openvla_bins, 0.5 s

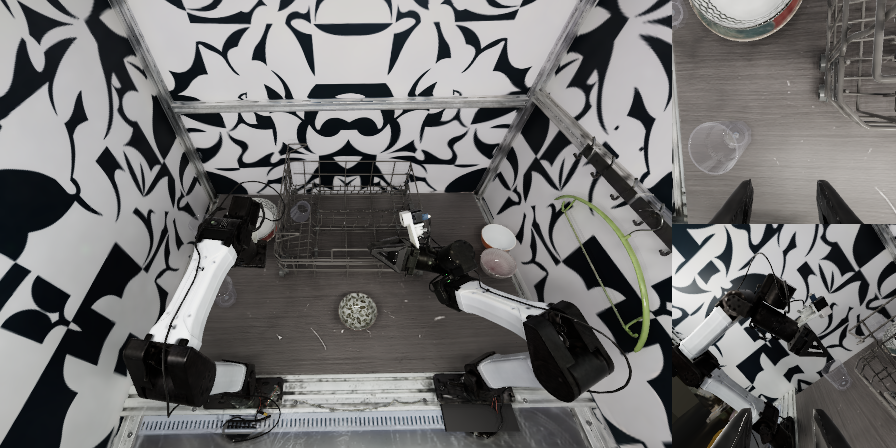R 94 61 684, -98 -19 -9, -4 -21 98, 35. L -234 97 780, -12 33 94, 99 7 10, 41. Camera 888, 0 -63 -78

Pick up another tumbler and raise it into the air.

128 128 128 128 128 128 106 94 153 141 127 130 123 119
